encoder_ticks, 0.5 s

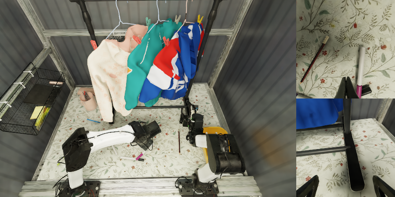R joints -2 88 24 39 4 5, 390 -323 84, 90 -8 -43, -12 -99 -5, 92. L joints -62 109 82 -53 -12 -18, 220 -26 72, 26 -5 -96, -66 -74 -14, 0. Camera -125 -58 889, 64 0 -77, -2 -100 -1
2024,3052,2318,2492,2092,2100,92,1343,3294,2982,1450,1911,1843,0

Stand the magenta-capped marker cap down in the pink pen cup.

2024,3052,2318,2492,2092,2100,92,1357,3359,3066,1454,2000,1866,34
